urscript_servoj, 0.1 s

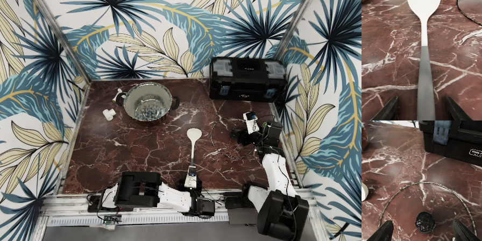R joints -17 57 28 -11 -32 -24, 301 -302 133, 77 31 -55, 37 -93 0, 72. L joints -96 121 65 -34 -59 -87, 110 -54 14, 84 -9 -53, -13 -99 -4, 56. Camera -125 -4 930, 51 -1 -86, -2 -100 0
servoj([-0.2971, 0.9881, 0.4889, -0.1868, -0.5524, -0.4163]) # right
rq_move(58) # right
servoj([-1.6738, 2.1182, 1.1362, -0.5888, -1.0249, -1.5191]) # left
rq_move(100) # left

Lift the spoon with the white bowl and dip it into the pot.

rq_move(57) # right
servoj([-1.6721, 2.1259, 1.1325, -0.5499, -1.0126, -1.5092]) # left
rq_move(102) # left
